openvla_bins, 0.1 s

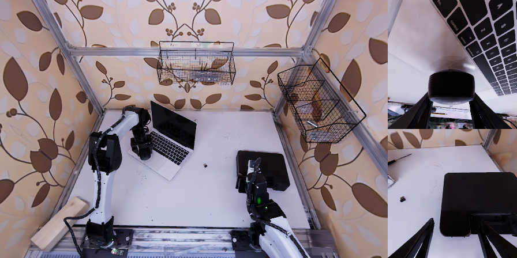R 244 214 847, 8 -28 96, 100 7 -6, 70. L -257 124 980, 6 80 59, 96 -21 19, 57. Camera 888, -1 -63 -77

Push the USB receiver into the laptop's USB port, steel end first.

116 119 128 119 121 118 81 128 132 131 128 128 128 45
